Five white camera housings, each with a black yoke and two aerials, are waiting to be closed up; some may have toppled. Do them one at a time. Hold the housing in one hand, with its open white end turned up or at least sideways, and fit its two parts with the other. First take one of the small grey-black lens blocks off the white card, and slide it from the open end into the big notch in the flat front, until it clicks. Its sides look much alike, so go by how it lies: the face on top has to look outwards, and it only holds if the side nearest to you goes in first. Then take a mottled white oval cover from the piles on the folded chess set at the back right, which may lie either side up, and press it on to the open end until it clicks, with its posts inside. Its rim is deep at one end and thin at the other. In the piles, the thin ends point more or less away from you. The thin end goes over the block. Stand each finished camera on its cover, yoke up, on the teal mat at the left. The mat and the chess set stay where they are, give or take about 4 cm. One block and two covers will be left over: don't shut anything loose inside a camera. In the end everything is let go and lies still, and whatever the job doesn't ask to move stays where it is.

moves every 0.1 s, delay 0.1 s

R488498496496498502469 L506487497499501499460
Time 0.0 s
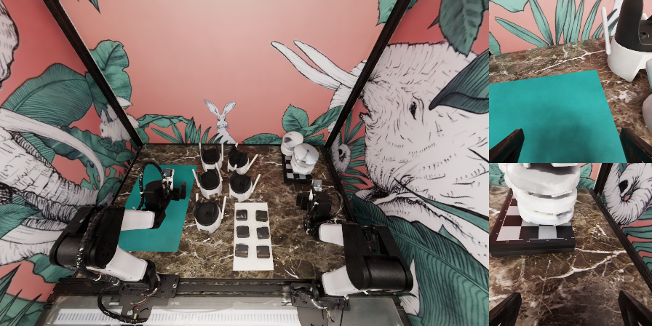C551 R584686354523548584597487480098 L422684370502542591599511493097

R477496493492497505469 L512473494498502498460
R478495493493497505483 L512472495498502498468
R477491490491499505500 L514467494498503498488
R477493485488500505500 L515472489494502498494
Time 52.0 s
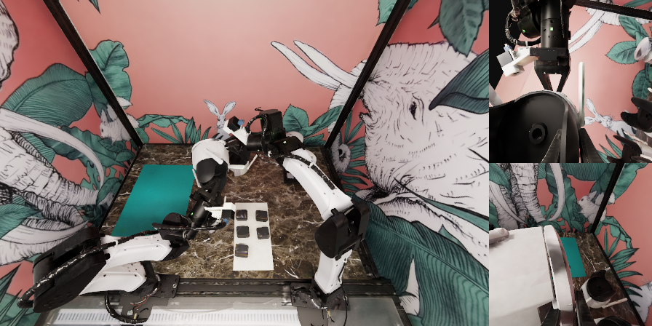C551 R484615361408533521516483597014 L485630336548469582537592513016

R480499453492480503490 L477508515493483496490
R481500453492481502490 L477508516493484496490
R482500454491481502490 L477508517494484496490
R482500454491481502490 L477508517494485496490
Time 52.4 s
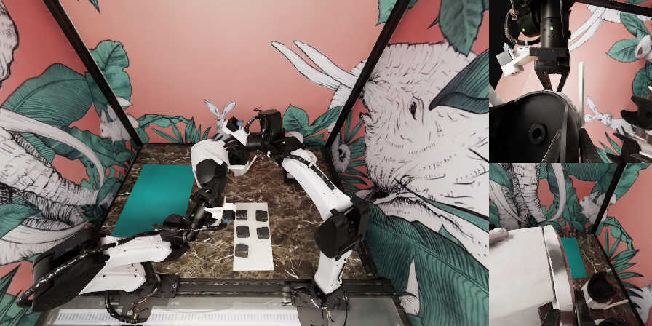C551 R484615361408533521516482597014 L485630336546469583538592514016

R482500454491481503490 L477508517494485496490
R482499454491481503490 L477508517494485496490
R482500454491481503490 L477508517494485497490
R483500454491481502490 L478508517494485496490
R487500466493486502514 L483506514495489497490
R492499478496491501511 L489505510497494499490
R497499489498495501509 L494503507499498500490
R502500499499500500500 L500503504501503501490
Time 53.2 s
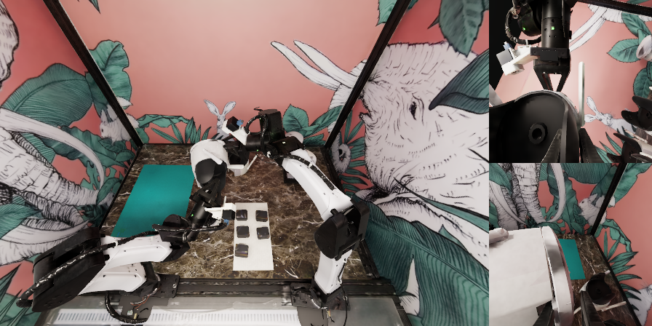C551 R483614361408532521516481597023 L485630336546468583538591514016

R515497495 L500503504
R529494491 L500504503
R527496489497498499500 L500504503
R524509491491503496500 L501505502
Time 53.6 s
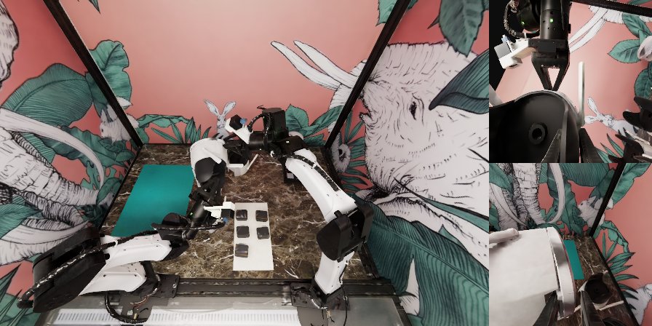C551 R487611360407530522516480597023 L484630337547467582539591514016

R517526493484507493500 L501504501
R514542495478511490500 L495502513495499499490
R514548498475515488500 L488500526490497496490
R514546498476516488500 L480497535486495494490
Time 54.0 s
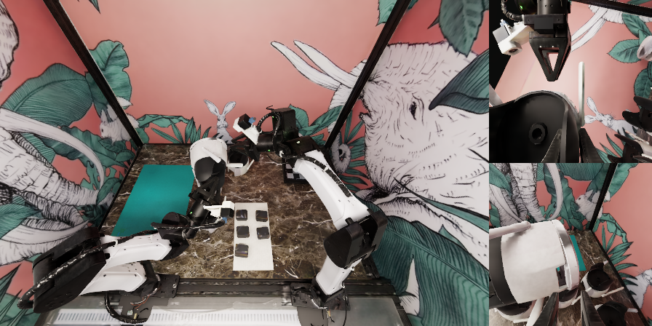C551 R493612358410535525522488597023 L483630339546469583539591513016

R513542497478516488500 L476493536484495491490
R511537496481514489500 L479494529485497491490
R511536495482514489500 L477499527484497491490
R512538494482515489500 L475504527482497491490
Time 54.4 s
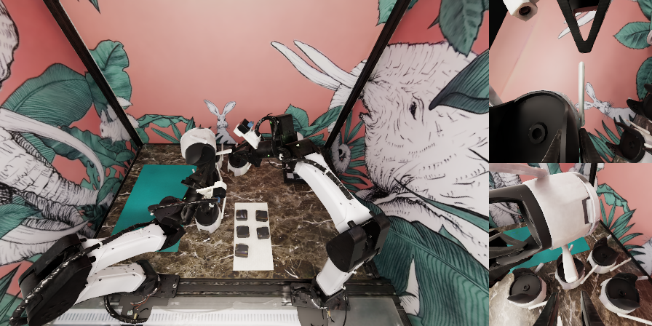C551 R496620357417547529534502594023 L474627350536476590547588505016

R512536493483514489500 L477505524484497492490
R514537492483515489500 L473504522484496490490
R515537491483515488500 L471504521483496489490
R514535492485514489500 L474503517485496490490
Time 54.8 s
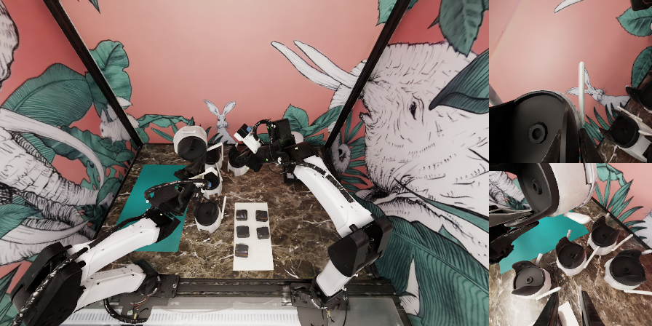C551 R498627355425557533546510588023 L465628359529488595554584494016

R515536490484514488500 L471503517485495489490
R516538489483516487500 L470506516484495489490
R515535489485514488500 L474505513487496491490
R516536487484515488500 L472507514486494490490
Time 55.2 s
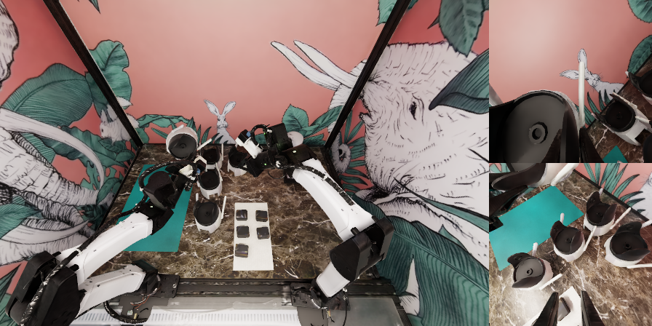C551 R501634353434567534558516580023 L454631365522501598563576485016

R518538486484516487500 L472508515485494489490
R516534487486513489500 L477504513488495491490
R517536486485514488500 L474508516486494491490
R518537484483516488500 L474516518483495491490
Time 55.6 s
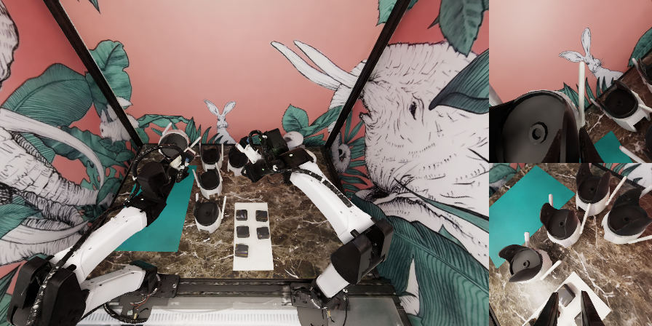C551 R504640350444576533569520570023 L445633370516512598571567481016

R516533486485513489500 L478515516485496493490
R516535484484514488500 L475517517484494492490
R518538483483515488500 L475518517483494491490
R516536484484513489500 L480512515486495493490
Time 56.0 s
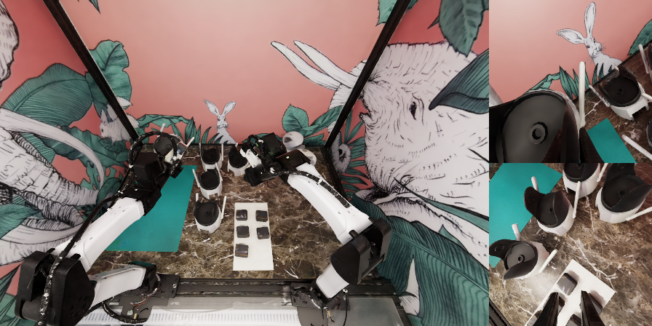C551 R507646347454583531578522558023 L436638375512527596578557475016

R517540482482514488500 L475514516485494492490
R518541482481515487500 L473515516484494491490
R516539484483513488500 L477512514487495493490
R517544482482514486500 L473514514485494492490
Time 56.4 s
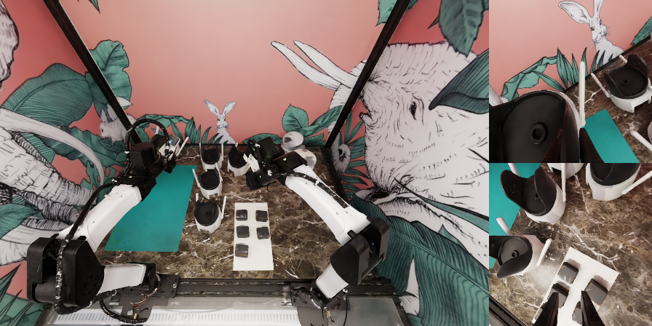C551 R510651343462588527586524545023 L428643381508540591584546472016

R519548480480515485500 L473517513483494491490
R517544482482512486500 L478513512486495492490
R520544480481514485500 L473515511485493492490
R522544478481515484500 L471519508483493490490
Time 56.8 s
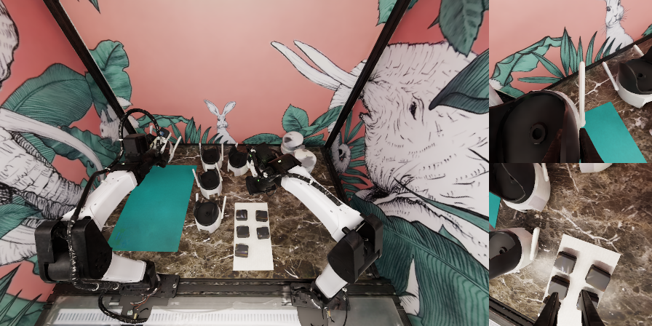C551 R512658339471593520592522531023 L419647386506552585590535473016

R520539480483512485500 L476514507486495492490
R522541478482513484500 L471517506485493491490
R524542477481515483500 L471519504483493489490
R522538478483512484500 L477516504486495490490
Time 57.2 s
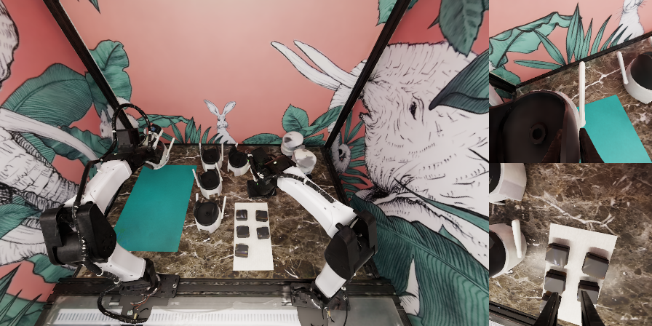C551 R515664336479597512597518517023 L410650390506562578594522475016

R523538477484512483500 L472519502485493490490
R524537477484512483500 L471523498483493488490
R522533479486510485500 L478519498485494490490
R519537482488506486500 L479528496486494490490
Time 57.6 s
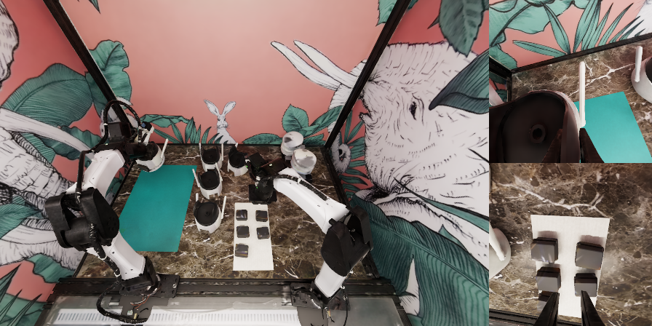C551 R518670332488599505599512504023 L399654393507570571598510481016

R516537485490503488500 L485534492487495491490
R514535488492502490500 L489533494489497491490
R511528492493501491500 L492532495491498494490
R510521494495500492500 L497527496494499497490
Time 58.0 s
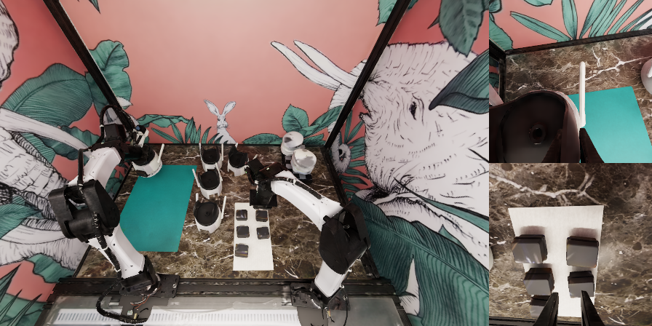C551 R521676330493600500600507499023 L393663392509576565599500486016

R510518494495500492500 L502522496497500498490
R510517493495500492500 L503523496
R511517492494499492500 L503522496497500499490
R511517491494499492500 L502519496497500499490
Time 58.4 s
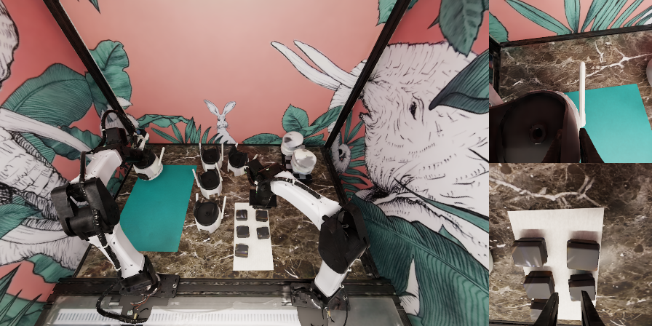C551 R520677330493600501600507498023 L393667392510577563599498487016

R510515491494499493500 L501517497
R508510492495499495500 L502520497497501500490
R505503495497499497500 L502520495496501499490
R503500497 L502520495496500499490
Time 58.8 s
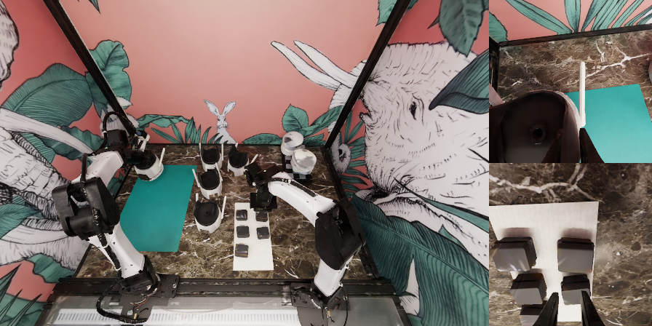C551 R523681329498600497600502498023 L393669393510576564599498487016

R501500498 L502522495496500499490
L502520495496500499490
L502518495496500499490
L502515495496500499490
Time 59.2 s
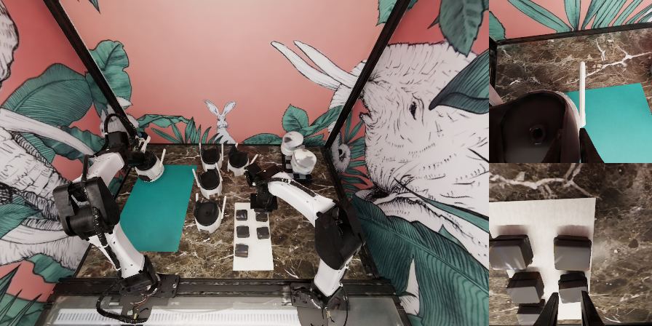C551 R523681328500600496600500498023 L393671393510576564599498487016

L502515495496500499490
L502515494495501499490
L502516494495501499490
L502514494495500499490
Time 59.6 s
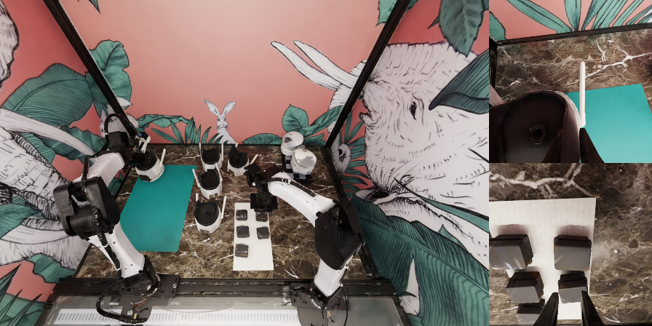C551 R523681328500600496600500498023 L393671393510576564599498487016

L502511494496500499490
L502506496
L502506496
L502506496497500500531
L502506496498500500531
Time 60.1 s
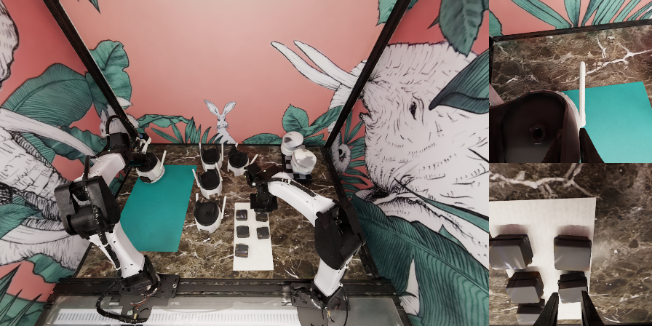C551 R523681328500600496600500498023 L393673392510577563599498487019

L501506496498500500524
L500505496
L500501498
hold
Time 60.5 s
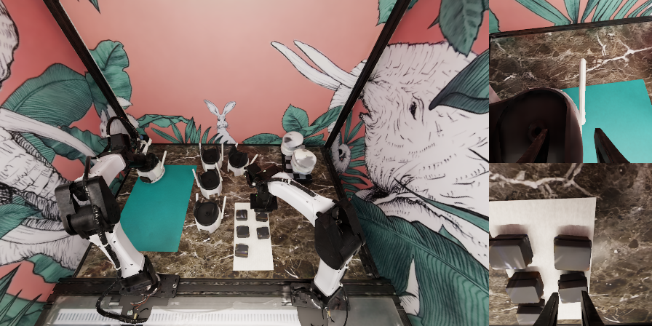C551 R523681328500600496600500498023 L393674392510577563599497487046

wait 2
L498489489
L497477480
L499460468
L499443460501501501500
L518441464502504501500
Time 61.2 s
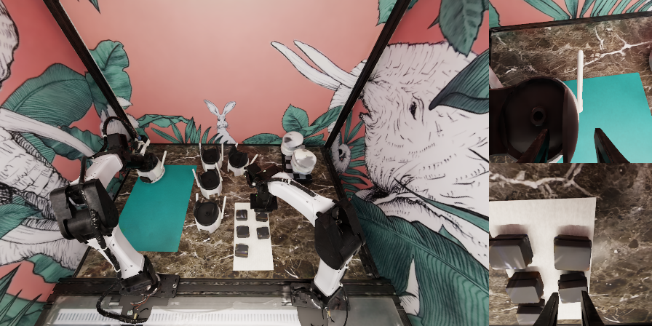C551 R523681328500600496600500498023 L393670386510579561599497488046

L538448471500508500500
L549466485499510499500
L554477495499510499500
L549484500499508499500
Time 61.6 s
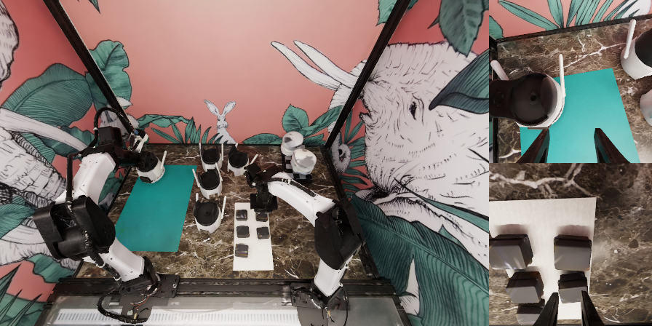C551 R523681328500600495600500498023 L403656379513578561598498480046

L530485500500504499500
L527483503502502500500
L531483505503502500500
L539484507503503500500
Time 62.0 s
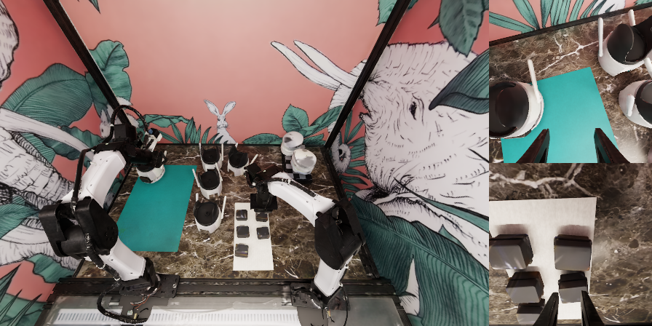C551 R523681328500600495600500498023 L415656378519580557596497472046

L531483506503503499500
L529484507503502499500
L531488508503501499500
L538491509502502499500
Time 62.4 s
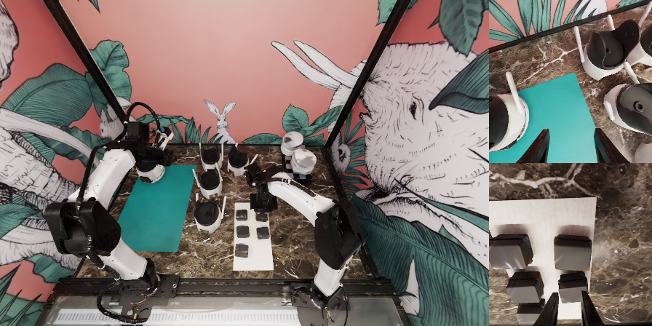C551 R523681328500600495600500498023 L426654379522580556594498467046

L531492508
L529493511502501499500
L531495512502501499500
L539497514501502499500
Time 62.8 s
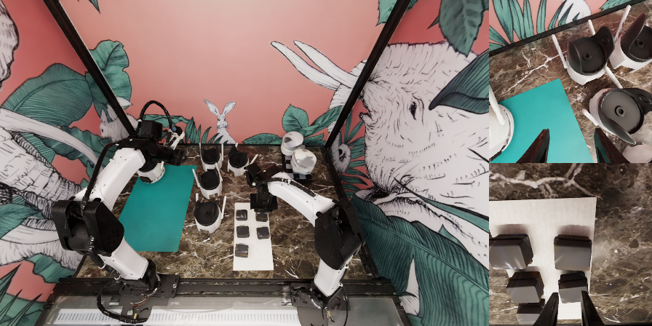C551 R523681328500600495600500498023 L437654380525580555592498462046

L532496511502502499500
L531495512502502499500
L532495512502502499500
L540495514502503499500
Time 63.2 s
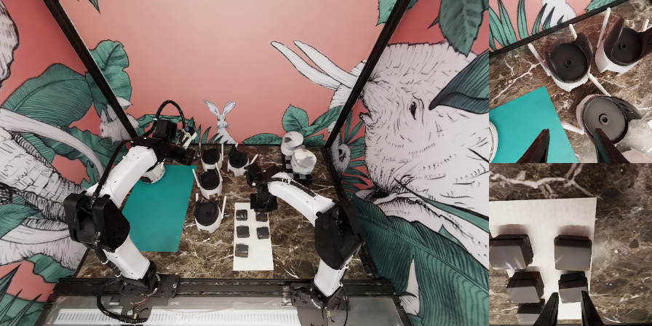C551 R523681328499600495600500498023 L449654381528580553590498456046

L532497510502502498500
L532498509501502498500
L533497510502501498500
L541497513502503498500
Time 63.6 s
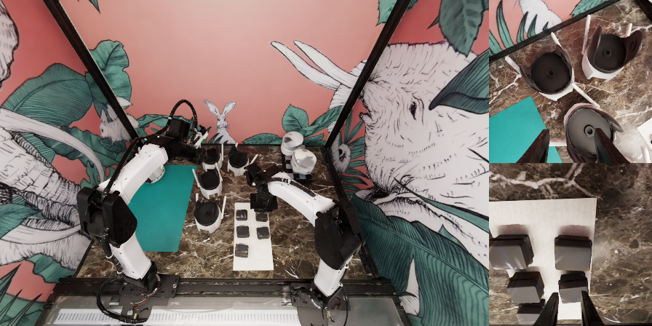C551 R523681328499600496600501498023 L460655383531580551587497452046

L533497509502502499500
L533498508502502499500
L534498508502502498500
L542499509503503498500
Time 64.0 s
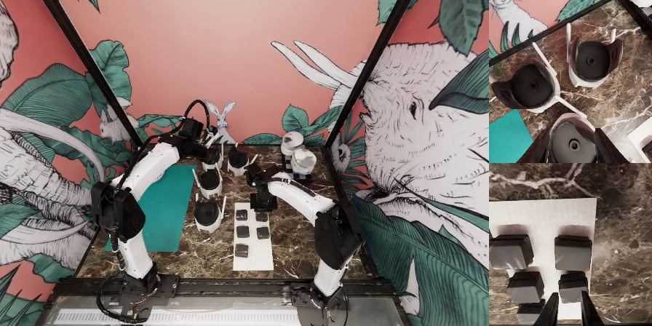C551 R523681328499600496600501498023 L471656384534580550585498447046

L533500507502502498500
L534502506502502498500
L535501508503501498500
L540501510503502498500
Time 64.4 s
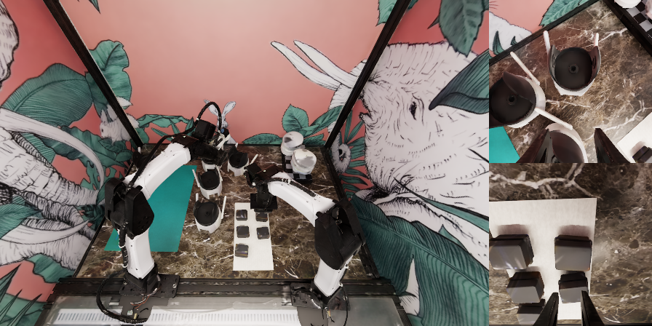C551 R523681328499600496600501498023 L482658383536580547581497442046

L533500508503501498500
L529503508502501498500
L523504509502500498500
L523503511503500498500
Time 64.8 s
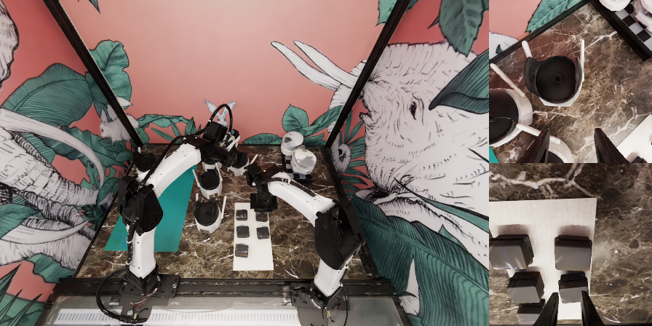C551 R523681328499600496600501498023 L492661384538580546579497439046

L523504509503500498500
L519502508503499498500
L515501510503499497500
L511500512503498497500
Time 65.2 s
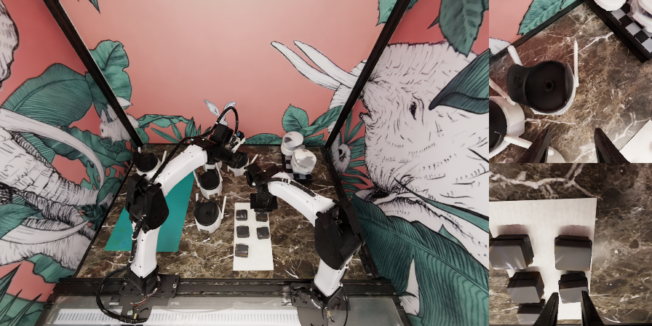C551 R523681328499600496600501498023 L497664384539580546578498437046

L510500513503498498500
L510501512502498498500
L510502512502498498500
L510503511502498498500
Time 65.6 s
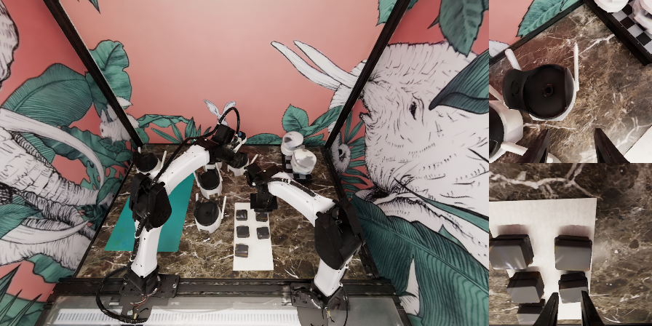C551 R523681328499600496600501498023 L499665386539580546578498437046

L509501509502498498500
L508498508503499498500
L507495507503499498500
L507495507503499497500
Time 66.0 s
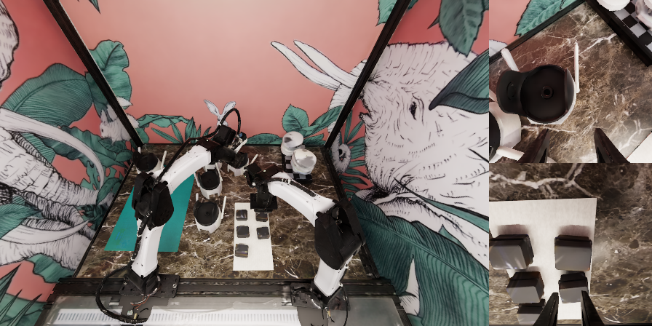C551 R523681328499600496600501498023 L499667387539580546578498438046

L506495506502499498500
L506496505502499498500
L505497505
L504499503
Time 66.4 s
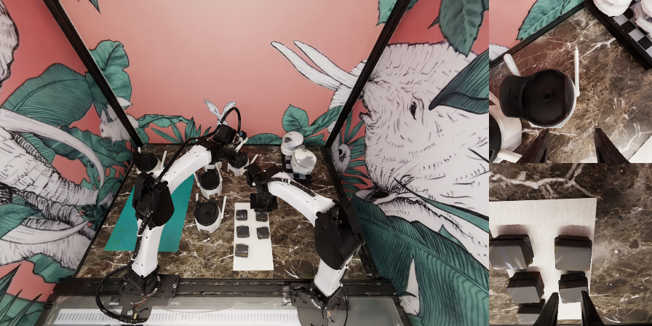C551 R523681328499600496600501498023 L500666388540579547578498438046

L502500502
hold
hold
hold
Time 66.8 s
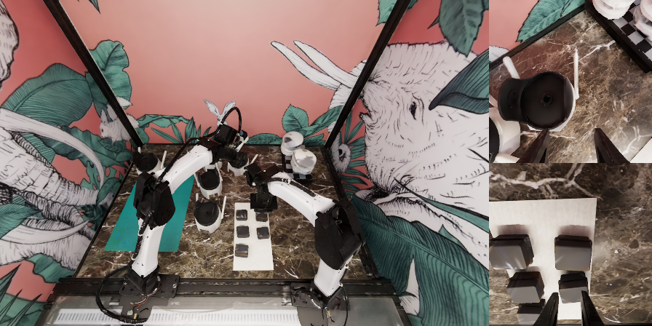C551 R523681328499600496600501498023 L501666389540578548579497438046

R502508502500503500540 L502506504502499500500
R503516504500506500540 L504513509503498500500
R503527503500506500524 L508521513
R504533500499505499500 L509530514
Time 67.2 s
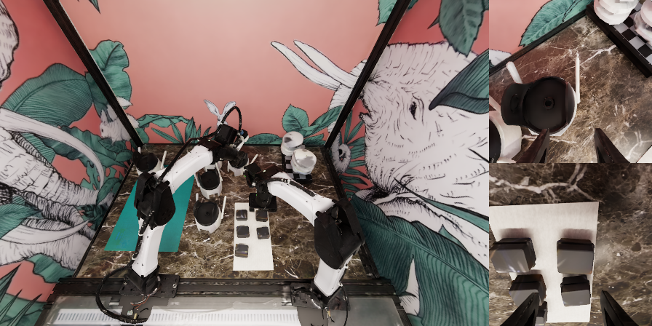C551 R522682329498600497600501497063 L502666391540576551579499439046

R505532499499504499500 L508530512
R504525501500503499500 L508521511
R503518501 L507509510
R504515500 L507502510
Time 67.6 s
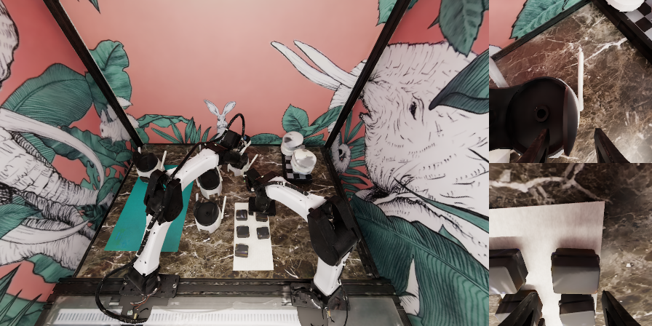C551 R522690329499600496600501495065 L504676394538578549580499440046

R505513498 L506502508
R506513497 L504505506
R506510497 L503508504
R507509496498502498500 L503509504
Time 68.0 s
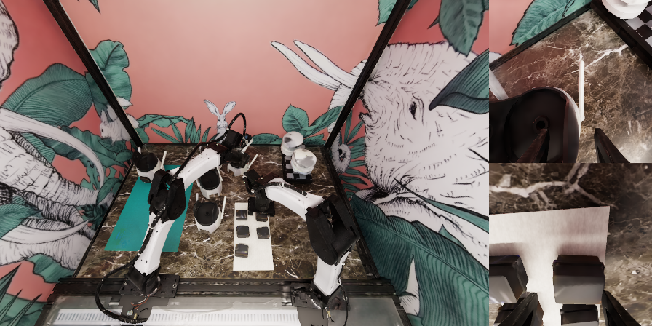C551 R522692330498600498600502495065 L506677397539577551580499440046

R507508496498502498500 L504508505
R507507495498502498500 L503506504
R507507495498502498500 L502504502
R507507495498502498500
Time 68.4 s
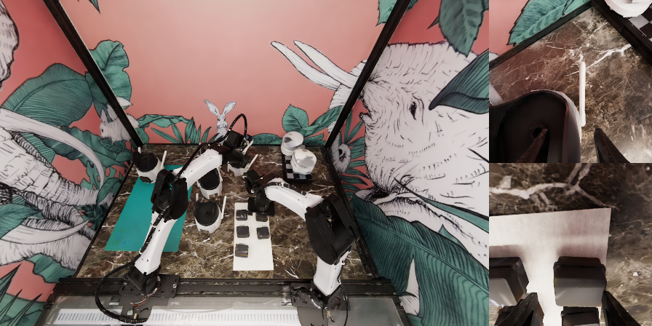C551 R522693330498600498600502495065 L507679398539577551580499440046

R506506496
R505503498
R503501500
hold
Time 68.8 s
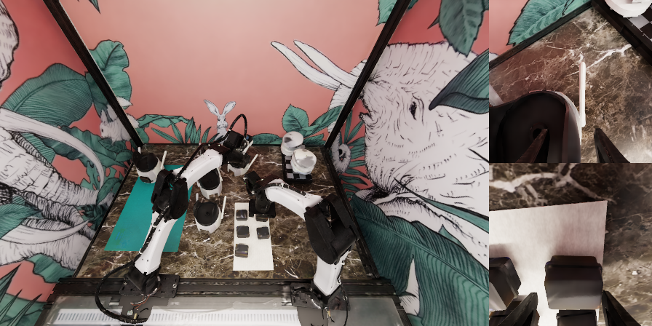C551 R523694329499600496600501493065 L507679398539577551580499440046

hold
hold
R501500500500500500460 L500501500500501500460
R501500500500500500460 L500501500500500500460
R501500500500500500460 L500501500500500500475
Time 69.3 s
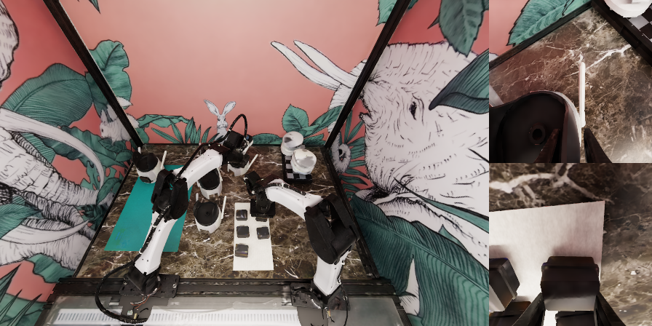C551 R523694329500600496600500493044 L508679398539577551580499440021

R500500500500500500460 L499501500500500500485
R500500500500500500460 L500501499500501500485
R500500500500500500460 L500501499500500500485
hold
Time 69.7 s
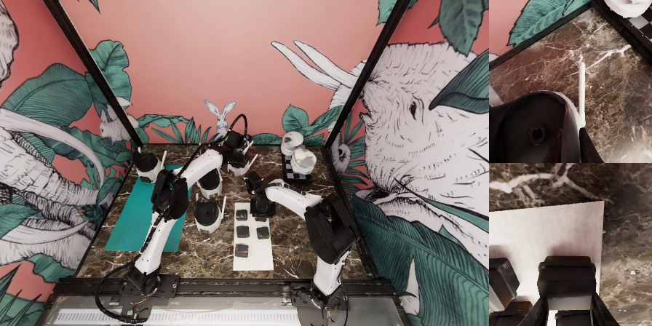C551 R523694329500600496600500493041 L508679398539577551580499440016

hold
R500491500 L500485499
R500482500 L500469499
R500469500 L504447498500499497490
R500457501 L509427497502497493490
R503448507504500504490 L519424494503493486490
R508445510507501507490 L525433489502490481490
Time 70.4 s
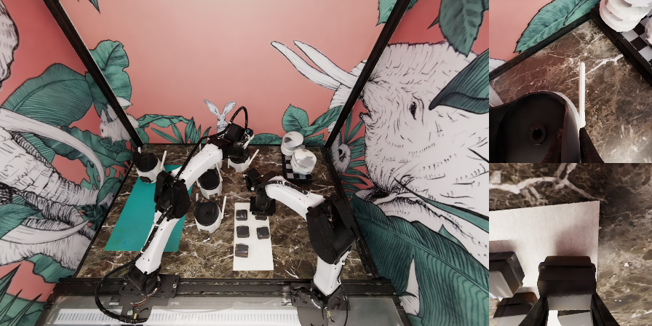C551 R523689329500600495600500493041 L509667399540575552581497441016

R515448513509502511490 L528450486500488478490
R515452516511501513490 L528453487500486475490
R515460518512500515490 L526445491502485472490
R513465519513499515490 L523430495506484469490
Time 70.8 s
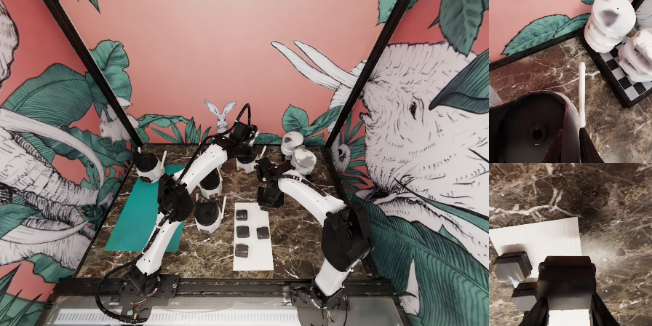C551 R530677334493600503599507486041 L519664394546573552585482451016

R506475513511497512490 L515424501510487474490
R498482507508496508490 L507425505512491480490
R500482509510495509490 L507426505512490478490
R507479513512496512490 L509429501510488475490
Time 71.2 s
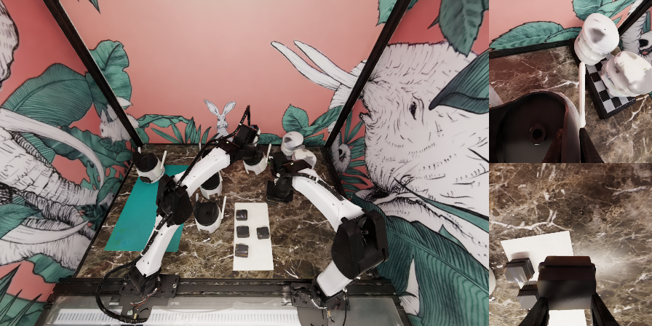C551 R535673338486599510598515485041 L525659393551566556586467461016

R516475518516498514490 L513429497509486471490
R521470523519498515490 L516425495509485468490
R509474518516496512490 L512427498510488473490
R508475518517495512490 L508425500511487471490
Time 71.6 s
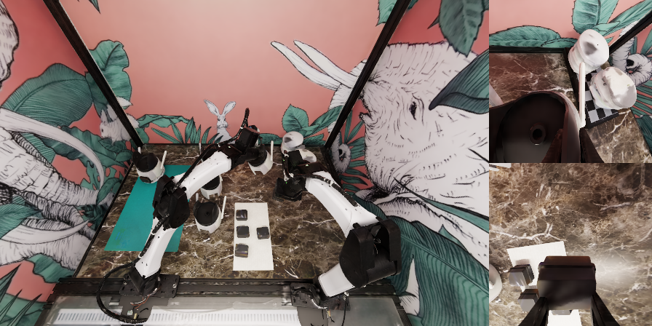C551 R543670342478596519595526482041 L529656391554558561583452472016

R511477518518495512490 L504426502511486470490
R518476519519495513490 L501428501510484468490
R523472523522496514490 L502426500510483466490
R510473519519494511490 L501427501511487471490
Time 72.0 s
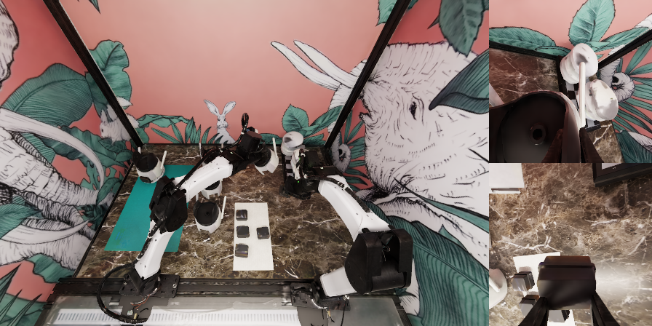C551 R551669346470591529592536483041 L532653391555549568576438482016

R507474519520494511490 L499427501511487470490
R510473520520494511490 L496427502511485469490
R515471523522495513490 L493430502511483467490
R520468526523496514490 L493432501511482465490
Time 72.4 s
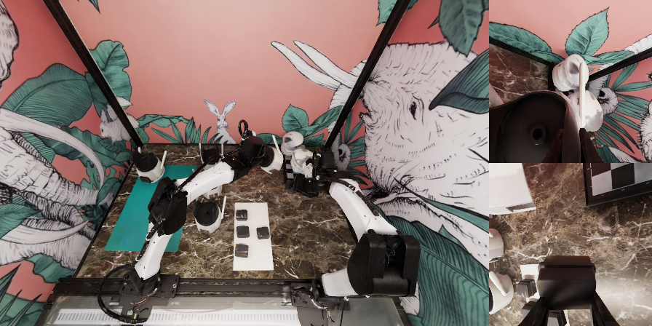C551 R559667350463584538588546485041 L533651391554539575566425491016

R516467528524494514490 L491435501511481464490
R512466528524493514490 L489436502511481464490
R511468530523493514490 L488437503511480463490
R511469531522493514490 L488439503511480463490
